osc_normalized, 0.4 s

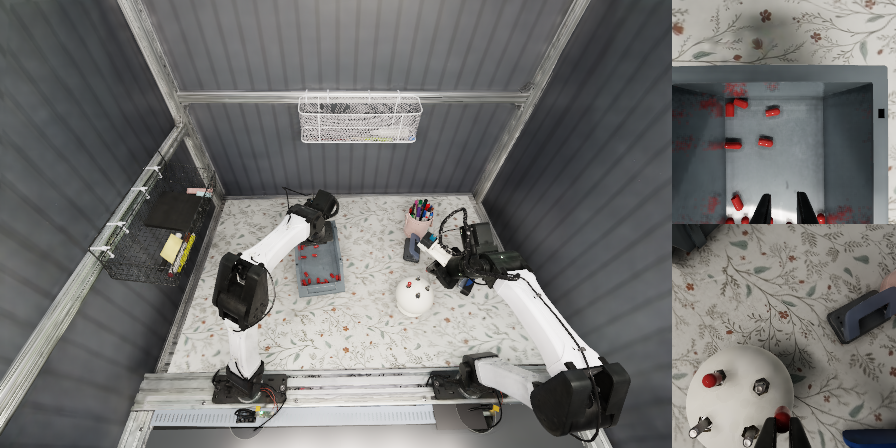R 268 -220 181, 44 37 -82, 72 -69 7, 8. L 420 121 140, 43 0 -90, 11 -99 5, 18. Camera -139 62 887, 64 0 -77, -2 -100 -1

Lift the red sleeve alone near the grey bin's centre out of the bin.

[0.006, -0.003, 0.003, 0.000, -0.011, -0.009, 0.93, 0.000, 0.001, -0.009, -0.001, 0.004, 0.001, 0.63]
